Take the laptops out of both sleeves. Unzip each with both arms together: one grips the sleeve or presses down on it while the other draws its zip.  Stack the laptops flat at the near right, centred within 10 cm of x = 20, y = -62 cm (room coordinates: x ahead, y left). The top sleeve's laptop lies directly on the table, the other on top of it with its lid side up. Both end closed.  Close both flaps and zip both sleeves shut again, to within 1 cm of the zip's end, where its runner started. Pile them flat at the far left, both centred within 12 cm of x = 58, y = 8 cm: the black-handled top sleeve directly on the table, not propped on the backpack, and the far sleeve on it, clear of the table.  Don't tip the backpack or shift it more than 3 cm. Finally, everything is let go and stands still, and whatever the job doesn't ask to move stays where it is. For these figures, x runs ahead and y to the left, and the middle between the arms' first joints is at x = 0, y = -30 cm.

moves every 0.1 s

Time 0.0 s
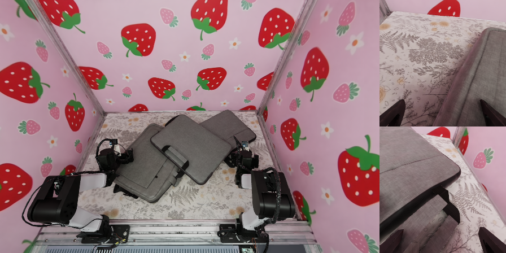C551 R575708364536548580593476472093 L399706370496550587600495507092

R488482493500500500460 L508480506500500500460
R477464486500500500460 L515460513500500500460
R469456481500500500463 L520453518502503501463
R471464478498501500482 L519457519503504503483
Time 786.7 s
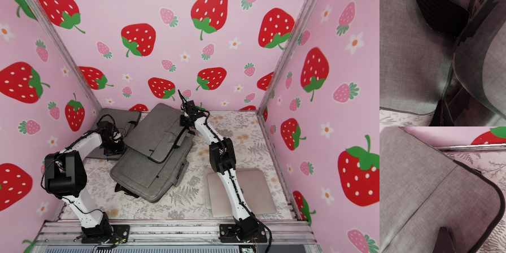C551 R485702419464575555593532518000 L395711367508598520598489515000

R483518507502499503500 L503490496505497502500
R484518506501499503500 L503490497505497502500
R485519505501499502500 L503490498505498502500
R484519505501499503500 L503491495504498502500
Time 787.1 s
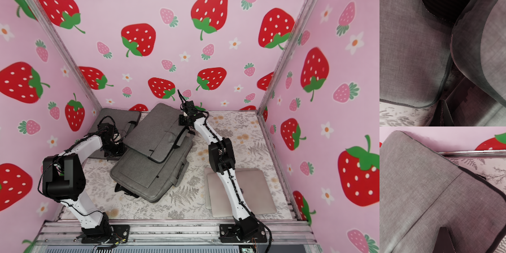C551 R483702421462573557592533520000 L396711364506598521598490517000

R484519504 L504490496504498502500
R484519504501499503500 L503490496505498502500
R485519504 L504490495504498502500
R486519503 L502490497504499502500
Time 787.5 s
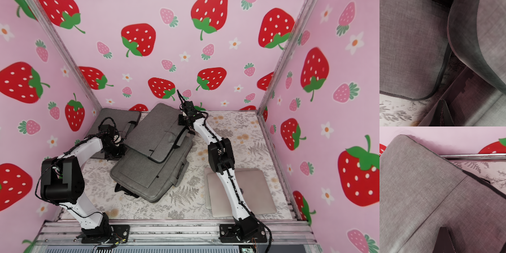C551 R481702422460571558592534521000 L397711362506598521598491518000

R488519502 L501490501504499502500
R489519501 L500492502504499501500
R489519500 L499492502504500501500
R489519500 L500492502504500501500
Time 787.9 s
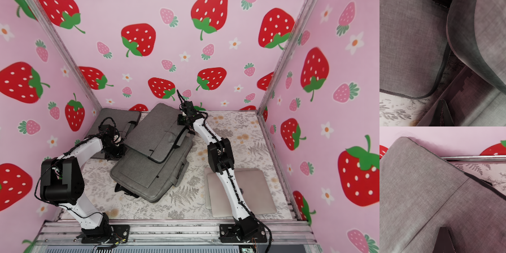C551 R480702423459569559591535521000 L397710362505598522598491519000

R491519499 L500492502504500501500
R495516497 L500493502503500501500
R497512496 L500495502
R498506496
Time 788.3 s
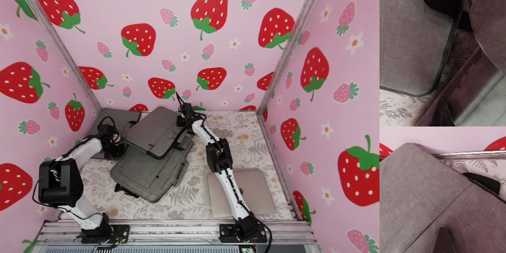C551 R479706424459570559591536521000 L397709362504597524598491519000

R499502496
R500501497
R500501497
R500500498
R501500498
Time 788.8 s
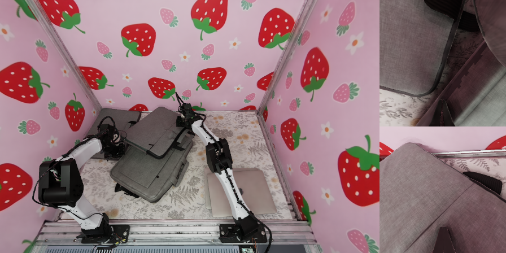C551 R478706423459570558591536521000 L397709362504597524598491519000

R501501498
hold
hold
hold
hold
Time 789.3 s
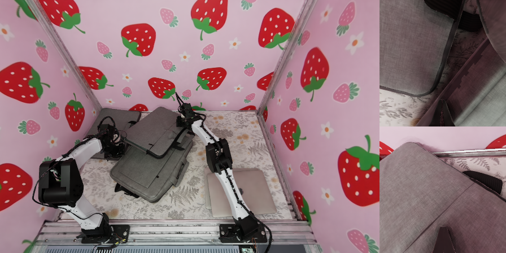C551 R478707423459570558591536521000 L397709362504597524598491519000

hold
hold
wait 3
L490499498
L480498495
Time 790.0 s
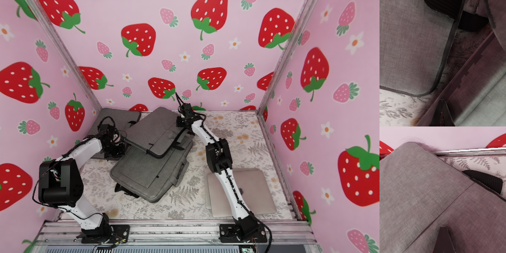C551 R478707423459571558591536521000 L397709362504597524598491519000

L473497494
L467497494
R500497500 L468496503500500499500
R501493499 L471494513500500498500
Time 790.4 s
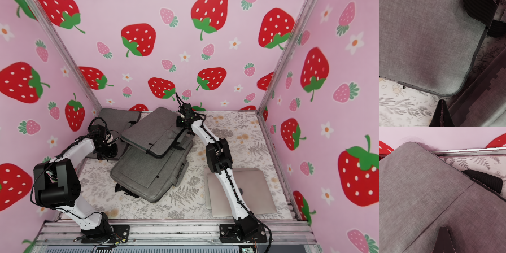C551 R478707423459571558591536521000 L386707362502597526597492523000

R501490499 L476494527500500497500
R501487499 L481501532498499496500
R501484499 L490508532495501496500
R501481499 L495509531494502496500
